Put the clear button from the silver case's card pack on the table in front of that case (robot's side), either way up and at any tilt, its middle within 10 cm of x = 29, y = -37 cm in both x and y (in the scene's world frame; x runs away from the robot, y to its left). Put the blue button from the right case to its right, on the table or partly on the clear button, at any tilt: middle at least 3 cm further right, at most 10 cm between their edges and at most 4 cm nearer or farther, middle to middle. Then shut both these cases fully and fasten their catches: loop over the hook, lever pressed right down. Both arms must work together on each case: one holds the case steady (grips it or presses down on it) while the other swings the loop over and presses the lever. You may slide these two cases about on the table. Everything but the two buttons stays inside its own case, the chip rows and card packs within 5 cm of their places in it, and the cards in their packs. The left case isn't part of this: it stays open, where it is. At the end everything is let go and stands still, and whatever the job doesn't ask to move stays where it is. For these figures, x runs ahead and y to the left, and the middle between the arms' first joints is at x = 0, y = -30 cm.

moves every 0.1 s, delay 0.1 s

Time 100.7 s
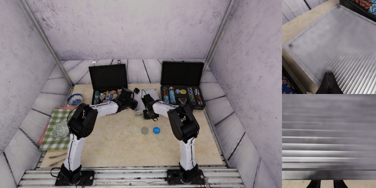C549 R511717383496596529599500516018 L488704408549565559577501436000

R500488498495500500500 L489545481487500509500
R500485498492500499500 L490545481487500509500
R500482498490500499500 L490545481487500508500
R500484498491500499500 L490545481487500508500
R500487498493500500500 L489545481487500509500
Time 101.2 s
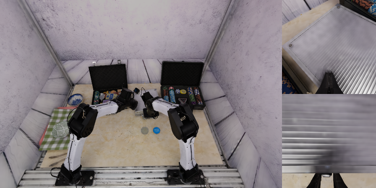C549 R511714383497597523599499515018 L488704408549565559577501436000

R500492497495500500500 L489545481487500509500
R500494497496500500500 L489545481487500509500
R500495497497500500500 L489545481487500509500
R500496497497500500500 L490545481487500509500
R500497497497500500500 L490545481487500508500
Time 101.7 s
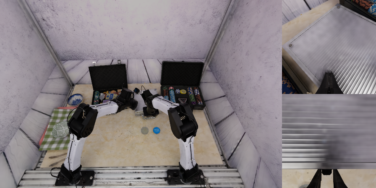C549 R511712383497598521599500515018 L488704408549564559577501436000

R500497498 L490545481487500508500
R500498498 L490545481487500509500
L489545481487500509500
R500501498 L489546481487500509500
L490545481487500508500
